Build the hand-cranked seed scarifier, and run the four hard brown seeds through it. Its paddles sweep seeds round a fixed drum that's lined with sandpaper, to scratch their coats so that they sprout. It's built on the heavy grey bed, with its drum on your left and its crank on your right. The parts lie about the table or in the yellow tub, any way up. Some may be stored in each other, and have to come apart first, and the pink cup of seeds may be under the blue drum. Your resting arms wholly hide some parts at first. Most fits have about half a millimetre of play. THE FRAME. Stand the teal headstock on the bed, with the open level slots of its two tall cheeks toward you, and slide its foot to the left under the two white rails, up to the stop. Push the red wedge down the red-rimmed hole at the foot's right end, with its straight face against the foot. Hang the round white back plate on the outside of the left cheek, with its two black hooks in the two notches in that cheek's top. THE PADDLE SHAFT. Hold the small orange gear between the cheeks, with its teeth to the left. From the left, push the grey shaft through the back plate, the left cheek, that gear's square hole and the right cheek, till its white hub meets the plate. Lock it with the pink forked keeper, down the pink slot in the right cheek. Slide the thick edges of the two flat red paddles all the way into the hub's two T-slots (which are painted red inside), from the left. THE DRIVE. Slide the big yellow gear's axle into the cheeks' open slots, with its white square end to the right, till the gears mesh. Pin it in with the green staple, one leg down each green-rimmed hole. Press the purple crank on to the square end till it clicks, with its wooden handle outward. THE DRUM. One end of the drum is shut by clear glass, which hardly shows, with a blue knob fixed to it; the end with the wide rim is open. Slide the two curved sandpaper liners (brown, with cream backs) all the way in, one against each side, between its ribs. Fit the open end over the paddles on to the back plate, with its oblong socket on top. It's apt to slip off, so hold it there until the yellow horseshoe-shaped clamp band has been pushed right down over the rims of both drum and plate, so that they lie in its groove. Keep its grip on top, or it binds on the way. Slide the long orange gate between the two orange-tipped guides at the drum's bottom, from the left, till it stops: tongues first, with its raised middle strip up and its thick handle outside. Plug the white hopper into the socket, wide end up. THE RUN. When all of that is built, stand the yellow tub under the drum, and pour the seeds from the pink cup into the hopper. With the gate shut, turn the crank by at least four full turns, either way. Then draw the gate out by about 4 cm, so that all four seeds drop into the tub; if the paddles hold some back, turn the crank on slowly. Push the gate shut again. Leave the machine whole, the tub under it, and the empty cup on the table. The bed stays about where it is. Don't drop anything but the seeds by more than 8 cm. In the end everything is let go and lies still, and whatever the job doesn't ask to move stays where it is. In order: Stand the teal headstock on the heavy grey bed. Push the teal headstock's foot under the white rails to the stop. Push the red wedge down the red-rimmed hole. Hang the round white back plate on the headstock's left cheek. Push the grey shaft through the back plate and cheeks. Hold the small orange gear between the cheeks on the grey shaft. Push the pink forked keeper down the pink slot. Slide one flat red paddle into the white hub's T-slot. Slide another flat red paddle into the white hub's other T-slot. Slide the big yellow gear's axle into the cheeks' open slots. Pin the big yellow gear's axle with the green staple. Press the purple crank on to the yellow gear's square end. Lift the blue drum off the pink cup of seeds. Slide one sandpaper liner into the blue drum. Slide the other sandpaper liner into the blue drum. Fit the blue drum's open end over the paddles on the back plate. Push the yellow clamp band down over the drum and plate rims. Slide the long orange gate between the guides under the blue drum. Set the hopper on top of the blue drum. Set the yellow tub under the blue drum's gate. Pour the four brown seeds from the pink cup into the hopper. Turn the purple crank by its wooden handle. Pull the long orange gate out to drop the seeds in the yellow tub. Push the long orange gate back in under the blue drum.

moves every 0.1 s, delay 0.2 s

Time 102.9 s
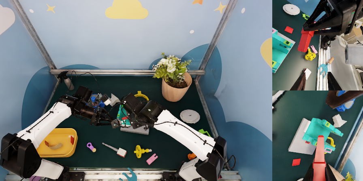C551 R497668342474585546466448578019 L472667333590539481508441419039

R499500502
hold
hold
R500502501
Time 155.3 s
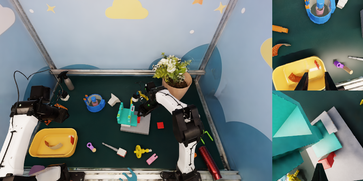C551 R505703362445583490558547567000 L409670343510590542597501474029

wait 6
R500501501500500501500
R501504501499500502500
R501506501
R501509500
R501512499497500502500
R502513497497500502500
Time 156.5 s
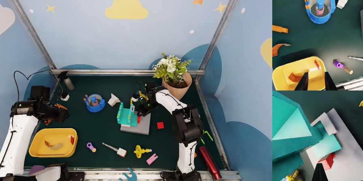C551 R505703363444583491557546568000 L409670343510590542597501474029

R502515496496500501500
R502518495496499501500
R502516496496499501500
R502515496496500501500
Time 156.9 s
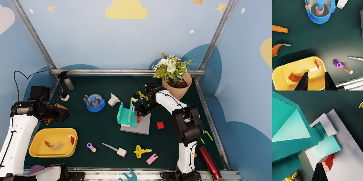C551 R505703363444582492557546568000 L409670343510590542597501474029

R502513496496500501500
R502512496496500501500
R502511496496500501500
R502511495496500501500
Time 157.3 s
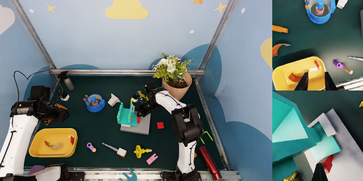C551 R505705363443582492557546568000 L409670343510590542597501474029

R502510496496499500500
R502506498
R503504499
R503504499
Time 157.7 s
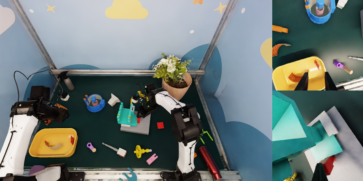C551 R504706363442581490556549567000 L409670343510590542597501474029

R503504499
R502504500
R502489501500501499500
R502475502500502501500
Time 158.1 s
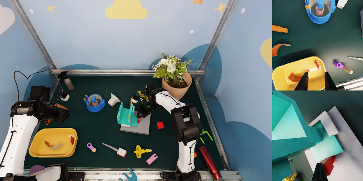C551 R504706362441580489555549567000 L409670343510590542597501474029

R510475501501509502514
R518476501502516503507
R526480499503522504507
R528478501505526505500
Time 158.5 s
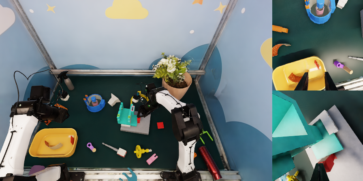C551 R506705362442580488557551564006 L409670343510590542597501474029

R527478506507527506506
R526480509507527506500
R527482510507527507507
R527483510507527507505
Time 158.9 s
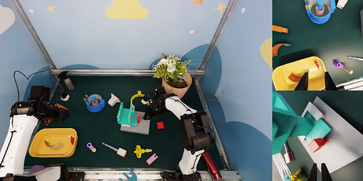C551 R515705359440580499569553550010 L409670343510590542597501474029

R528482509508528507507
R527481510508527508505
R528481510509527508507
R529481511509527508505
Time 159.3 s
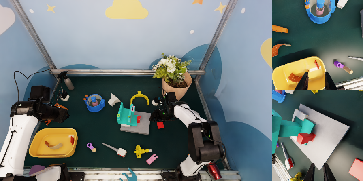C551 R526705357439577517578556528019 L409670343510590542597501474029

R530482510509527508508
R530481510509526508506
R531481510509526508508
R531481509509526508505
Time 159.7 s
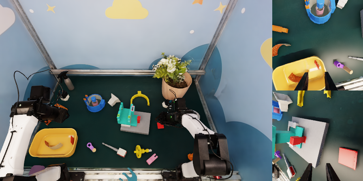C551 R536705356442574534580560507028 L409670343510590542597501474029

R532481508510526509507
R533481508511526509505
R534481508511525509507
R533480509512524509500
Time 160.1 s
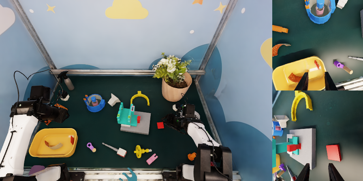C551 R547705355448570550575565487036 L409670343510590542597501474029

R533480509512524509500
R533480508513524509500
R534479507513523510500
R535478507514523510500
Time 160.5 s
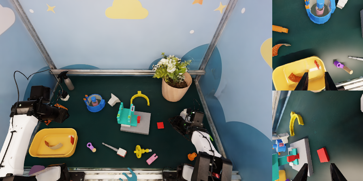C551 R557706355457565563566570472041 L409670343510590542597501474029

R535477507515522509500
R535477507516522509500
R535476506516522508500
R537476506517522508500
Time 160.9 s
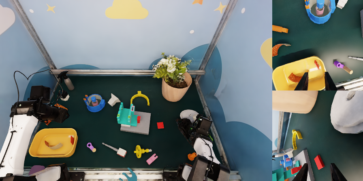C551 R569706353471558576548578458041 L409670343510590542597501474029

R538474506518521507500
R539474506519521507500
R528474508516514504500
R522482508515511502500
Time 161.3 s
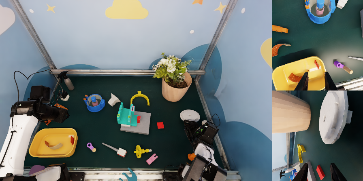C551 R579707352484552584531583454041 L409670343510590542597501474029

R519487507514509501500
R519493505513509500500
R517487506513507499500
R513482509513504496500
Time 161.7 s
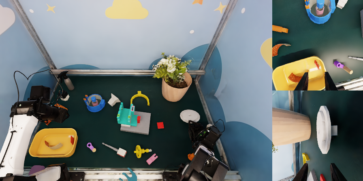C551 R586708352493546589518588456041 L409670343510590542597501474029

R510481509513502494500
R506485508511501494500
R505487506509500495500
R505486507509500494500
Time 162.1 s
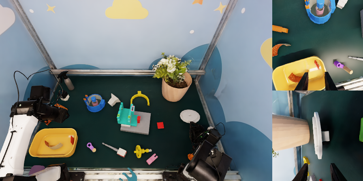C551 R589712352497543590512590457041 L409670343510590542597501474029

R505486507509500494500
R505488506509500495500
R504486506509500495500
R505482506509500494500
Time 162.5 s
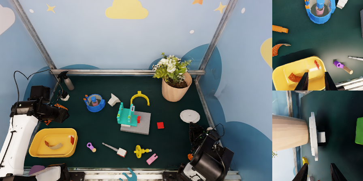C551 R589714352497543590512590458041 L409670343510590542597501474029

R505479506509501494500
R504480506508500495500
R504481505508500495500
R504482505507500496500
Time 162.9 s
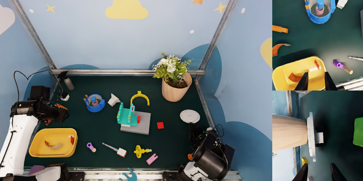C551 R589715352497542591513590459041 L409670343510590542597501474029

R504483504507500496500
R503487503505501497500
R502492502503501498500
R500497501
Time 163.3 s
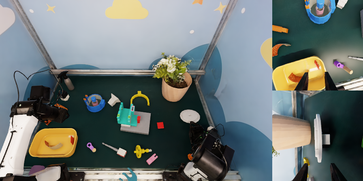C551 R590712353498538593516592463041 L409670343510590542597501474029

hold
hold
R501502499
R501502499
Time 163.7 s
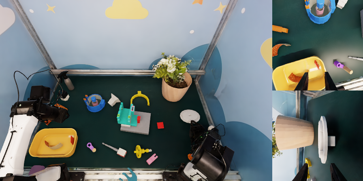C551 R590710354499535594516592465041 L409670343510590542597501474029

R501502499
hold
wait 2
R499503506500502499500
R497504511501505498500
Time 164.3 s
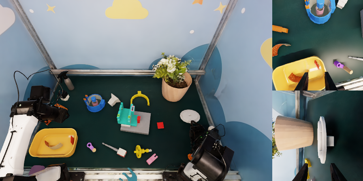C551 R591710353500536593516592465041 L409670343510590542597501474029

R497506515502507498500
R500505516503508497500
R506499512504508497500
R508495512505508496500
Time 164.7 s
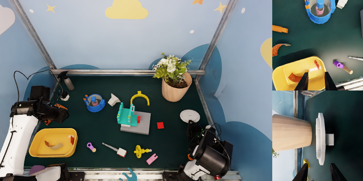C551 R588713356502537593516592463041 L409670343510590542597501474029

R507494511505508496500
R504497510503506498500
R504498509502506498500
R505498509503507498500
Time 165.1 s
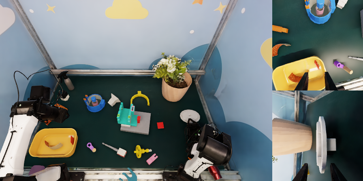C551 R589714359509535593517592464041 L409670343510590542597501474029

R504501511502507498500
R505501512502507498500
R506497510503506498500
R506494508504504498500
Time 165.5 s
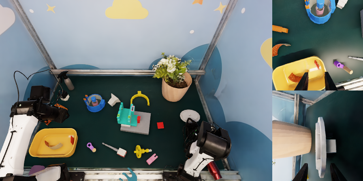C551 R589715361514535593517591463041 L409670343510590542597501474029

R505495506503503499500
R503497505
R501498505
R500499505
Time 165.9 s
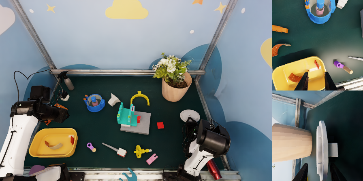C551 R590714362518533593517592464041 L409670343510590542597501474029

R500500504
R501500503
hold
hold
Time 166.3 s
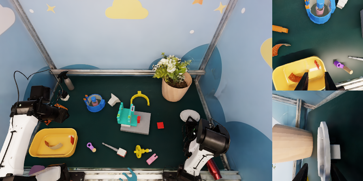C551 R590714363519532593517592465041 L409670343510590542597501474029

hold
hold
hold
R500500499500500500460
R499500500500500500460
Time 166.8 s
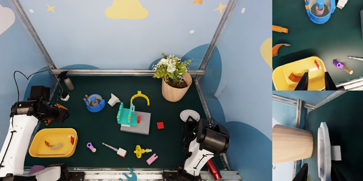C551 R590714363519532593516592465041 L409670343510590542597501474029

R499500500500500500479
R500500500500500500490
R500500499500500500489
R500500500500499500489
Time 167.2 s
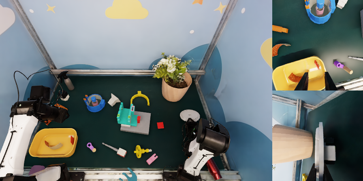C551 R590714363519532593516592465011 L409670343510590542597501474029

R500500500
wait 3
R500488500
R499477500
R498462500
R498452501
R495446500498499500490
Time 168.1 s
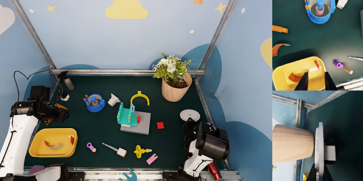C551 R590710363519532593516592465012 L409670343510590542597501474029

R492446499494499502490
R489446497491499503490
R487447496489498503490
R487450494488499503490
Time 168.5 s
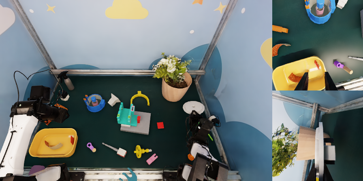C551 R589688364518525595520594471012 L409670343510590542597501474029

R488449492488500503490
R486445492490499502490
R486440492492499501490
R479439491493498500490
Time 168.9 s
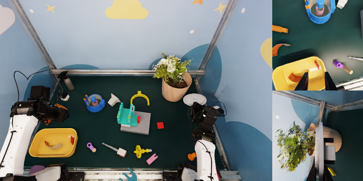C551 R585670365515531594519592466012 L409670343510590542597501474029

R471440492493497498490
R459452492493495497490
R452463492492494495490
R454477491492495494490
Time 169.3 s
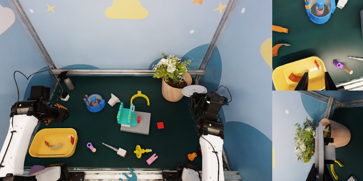C551 R576646365509536593523590462012 L409670343510590542597501474029

R461484492494497494490
R468486493496499494490
R484488494498502495490
R483483496501501495490
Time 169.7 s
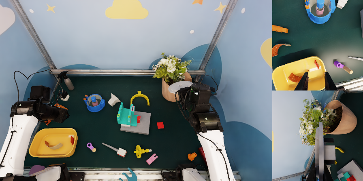C551 R557640364499544590533585459012 L409670343510590542597501474029

R479479497502500495490
R468475497503498494490
R478477498503499496490
R481478498503500496490
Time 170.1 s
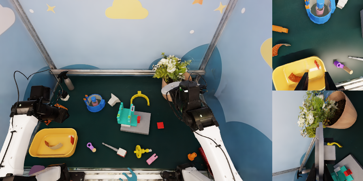C551 R547639363496548588540581457012 L409670343510590542597501474029

R480479497503500495490
R470477498503498494490
R478480498504499496490
R481480499504500495490
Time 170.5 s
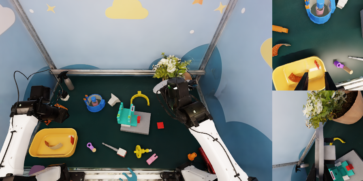C551 R538636363493549587546579459012 L409670343510590542597501474029

R480479498504500494490
R469475498504498494490
R479479498504499496490
R482481499504499495490
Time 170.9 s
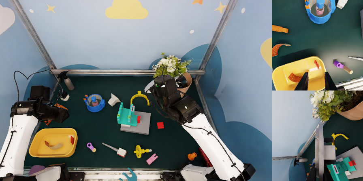C551 R527633362489550586554576463012 L409670343510590542597501474029

R480481498504499494490
R470477498505497493490
R478480499505498495490
R481483499505498494490
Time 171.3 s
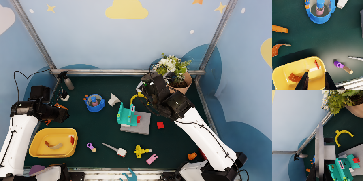C551 R513629362484550585560573468012 L409670343510590542597501474029

R480482499505498492490
R470477499506496492490
R478480499505497494490
R480485499505497492490
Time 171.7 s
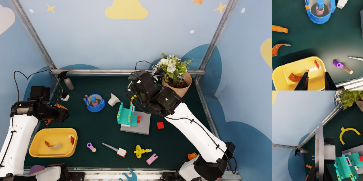C551 R504627362482550585565571472012 L409670343510590542597501474029

R479487499505497490490
R469484499506495490490
R478488499505497492490
R482501499502497489490
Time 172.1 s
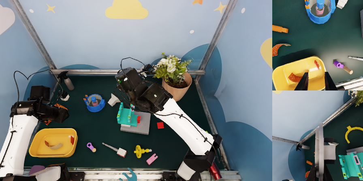C551 R491623362477549584572567481012 L409670343510590542597501474029

R484510499500497485490
R482510499500496485490
R484522498497496483490
R492533498495497482490
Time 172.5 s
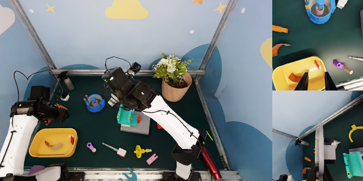C551 R482624362475551582578561485012 L409670343510590542597501474029

R498533498495499483490
R500535498494499483490
R499539497493499483490
R498540497492499483490
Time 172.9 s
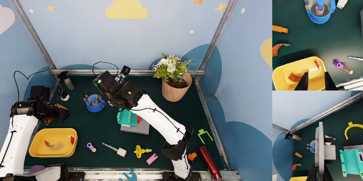C551 R475634362479559578586548486012 L409670343510590542597501474029

R498541497492498483490
R498541496492498483490
R499537496492498484490
R499535496492498485490
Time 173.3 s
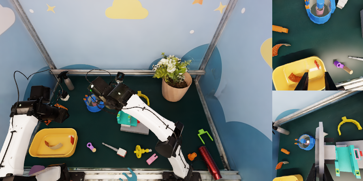C551 R473649362489570570594531484012 L409670343510590542597501474029

R500531496493498486490
R502526495494498487490
R504520495496499488490
R504512495497499490490
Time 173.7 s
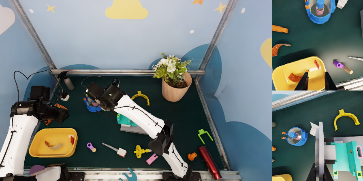C551 R471661362496577564597519484012 L409670343510590542597501474029

R505510495498499491490
R505508496498499492490
R506507496498499492490
R506508496498499492490
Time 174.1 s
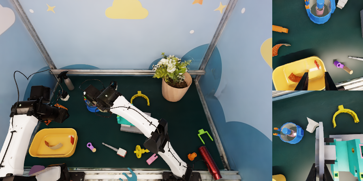C551 R469668362501580560598511484012 L409670343510590542597501474029

R506508496498500492490
R507507496498500492490
R506506496499500493490
R508504495500500493490
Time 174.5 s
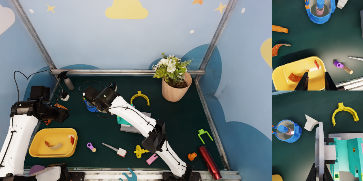C551 R469671362503582557599507484012 L409670343510590542597501474029

R508501495500500494490
R508500496500500494490
R508499496501500494490
R508499497501500495490
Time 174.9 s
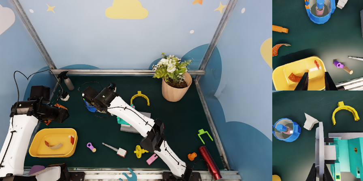C551 R469673362504583556599505484012 L409670343510590542597501474029

R508499497501500495490
R508499497501500495490
R507496499501500496490
R506495500502500497490
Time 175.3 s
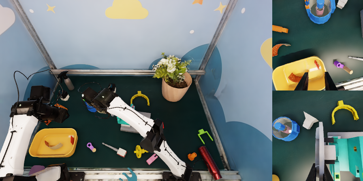C551 R469674361506583555599504485012 L409670343510590542597501474029

R505495502
R502497502
R501497501
R500496501
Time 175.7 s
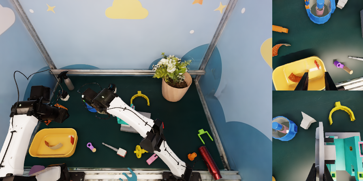C551 R470673361508582556599500485012 L409670343510590542597501474029

R499496501
R499496500
R499496500
R499496500
R500496500
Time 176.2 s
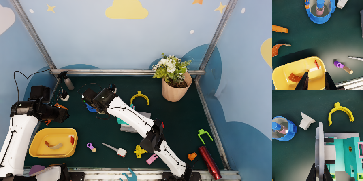C551 R471674361509582556599499485012 L409670343510590542597501474029

R500496500
R500497500
R500497500
R500497500
R500498500
R500499500
hold
